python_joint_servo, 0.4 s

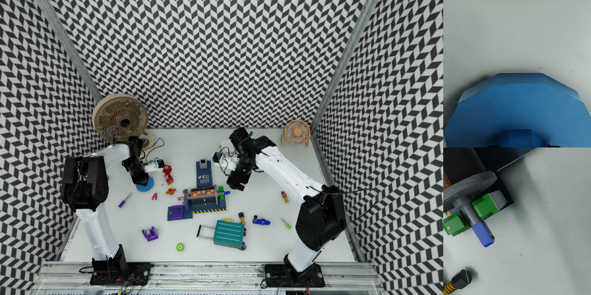R joints 29 95 86 -64 -7 -39, 310 -108 175, 17 23 -96, 93 -37 7, 91. L joints 2 117 80 -53 -1 62, 373 318 29, 0 1 -100, -87 -50 0, 26. Camera -114 -60 871, 64 1 -77, 1 -100 -1
right.servo_j([0.503, 1.666, 1.502, -1.120, -0.121, -0.677])
right.gripper.move(0.091)
left.servo_j([0.029, 2.041, 1.397, -0.918, -0.020, 1.081])
left.gripper.move(0.026)

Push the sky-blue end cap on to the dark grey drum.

right.servo_j([0.664, 1.818, 1.622, -1.148, -0.064, -0.758])
right.gripper.move(0.092)
left.gripper.move(0.013)
